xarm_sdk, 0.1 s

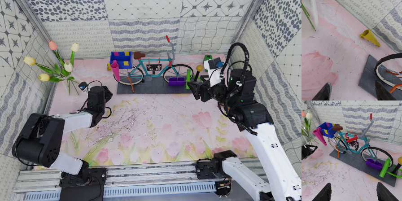R 284 -194 319, 78 50 -38, 48 -86 -15, 61. L 402 243 103, 86 13 -49, 39 -78 49, 60. Camera -117 2 858, 51 -2 -86, -5 -100 -1
right.set_servo_cartesian([283.5, -193.7, 319.4, -157.7, -65.9, 8.7])
right.set_gripper_position(598)
left.set_servo_cartesian([401.5, 242.7, 103.4, 134.8, -46.4, 63.0])
left.set_gripper_position(589)

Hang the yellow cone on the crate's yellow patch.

right.set_servo_cartesian([283.5, -193.7, 319.6, -157.8, -65.9, 8.7])
right.set_gripper_position(596)
left.set_servo_cartesian([429.7, 248.1, 93.2, 130.8, -33.1, 69.6])
left.set_gripper_position(586)
